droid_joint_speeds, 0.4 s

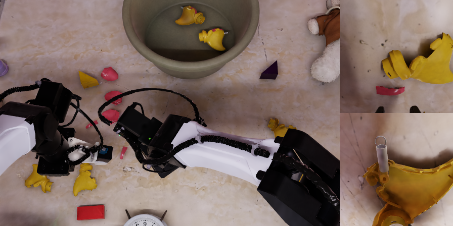R joints 59 120 82 -38 6 112, 238 66 25, 21 15 -97, -78 -57 -26, 22. L joints -10 83 45 -53 -1 81, 208 270 43, -4 1 -100, -100 2 4, 25. Camera -7 -1 850, 39 4 -92, 2 -100 -4

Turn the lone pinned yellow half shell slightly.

[0.00, 0.00, 0.00, 0.00, 0.00, 0.00, 0.83, 0.00, 0.01, 0.01, -0.01, -0.01, 0.00, 0.74]
